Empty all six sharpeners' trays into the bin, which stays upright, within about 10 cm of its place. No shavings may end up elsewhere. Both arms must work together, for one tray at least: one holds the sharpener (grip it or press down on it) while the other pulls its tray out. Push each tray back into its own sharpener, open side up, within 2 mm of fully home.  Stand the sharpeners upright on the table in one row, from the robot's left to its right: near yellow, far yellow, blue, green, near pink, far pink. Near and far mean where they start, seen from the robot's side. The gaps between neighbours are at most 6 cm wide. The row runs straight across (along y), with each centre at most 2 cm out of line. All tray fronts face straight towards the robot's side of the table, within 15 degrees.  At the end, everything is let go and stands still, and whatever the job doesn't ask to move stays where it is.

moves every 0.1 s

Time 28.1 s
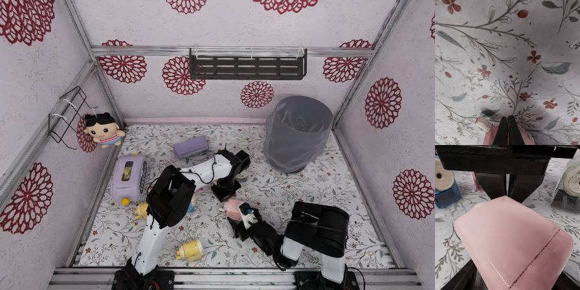C550 R518712345445538575580498560073 L507712361497600496583505555000

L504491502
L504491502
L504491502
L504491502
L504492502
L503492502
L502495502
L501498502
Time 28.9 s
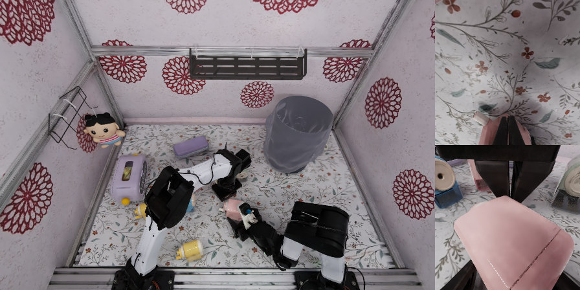C550 R518712345445538574580499560073 L508709361499600498584502555000

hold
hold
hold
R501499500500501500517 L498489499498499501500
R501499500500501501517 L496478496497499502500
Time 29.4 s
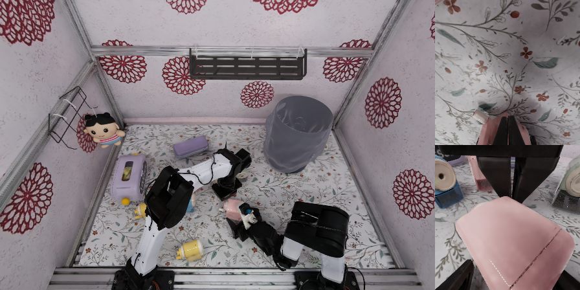C550 R518712345444538574580499560084 L508708361499600499583501555000

R505498495500502501510 L498465495498496500500
R511497489 L499459493497494498500
R513498488 L498465492497494497500
R517496485 L501470488497489493540
R518493484500503501500 L502478484496484490540
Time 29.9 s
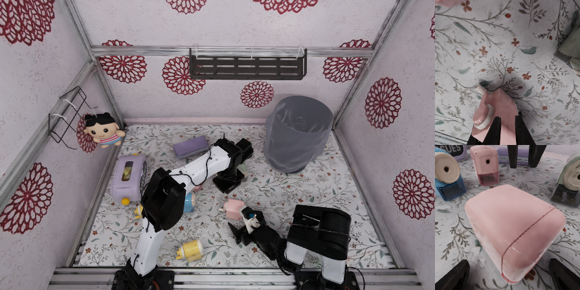C550 R521712340444539573579498561089 L510694361506600499579496561026

R523495480499503499500 L503485481495480487540
R524496479498504497500 L505490481495478485540
R528496481496504493483 L508494484496476484540
R532496483494504488483 L512494487496476483520
R532487489493504488490 L514495490497477483505
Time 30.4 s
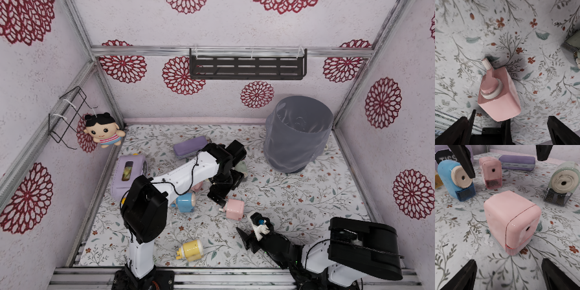C550 R526703333442537573578500562073 L510690354523597500558487580085

R531486491492504486500 L515495492497479484500
R530495492491503483500 L514496494498482486500
R525499494492503484500 L511497496498486489500
R521502495492502485500 L508498497498489491500
R517501496493502488500 L506500497498492493500
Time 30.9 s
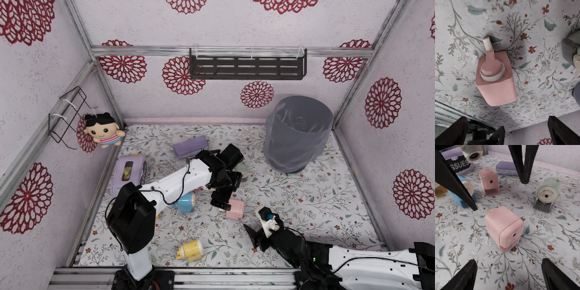C550 R531691330445542572579498561072 L513687351535594504540482590086

R513496497495502492500 L504501496499494495500
R510497498496502495500 L503502496499496496500
R508497499496502497500 L502502497499497497500
R506496500497502498500 L501502498499498498500
R504493500498501500500 L501503498
